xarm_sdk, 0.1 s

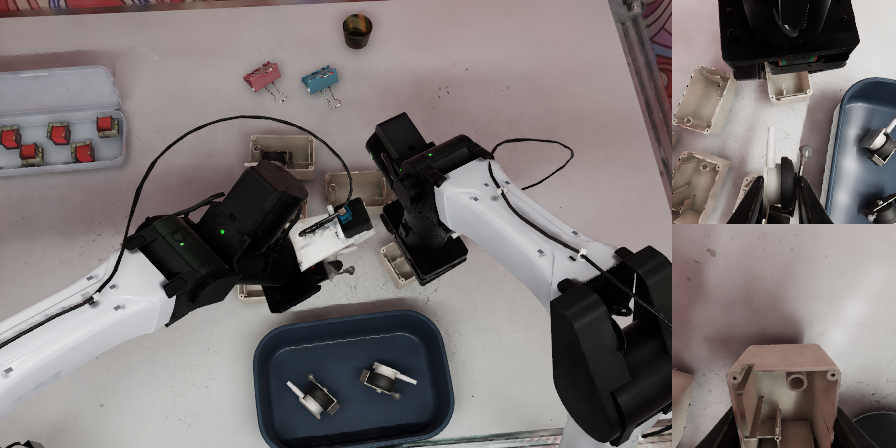R 306 -142 49, 1 -5 -100, -88 -47 1, 56. L 262 -15 130, 22 -57 -79, -93 -36 -1, 21. Camera 10 -15 878, 38 -2 -93, 1 -100 2
right.set_servo_cartesian([305.7, -141.9, 49.1, 179.5, -2.8, -61.9])
right.set_gripper_position(507)
left.set_servo_cartesian([262.0, -15.5, 129.9, -179.5, -37.4, -69.5])
left.set_gripper_position(192)

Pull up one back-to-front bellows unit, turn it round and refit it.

right.set_servo_cartesian([310.6, -147.4, 38.7, 179.9, -4.7, -69.7])
right.set_gripper_position(417)
left.set_servo_cartesian([262.2, -15.2, 130.1, -179.4, -37.5, -69.5])
left.set_gripper_position(121)
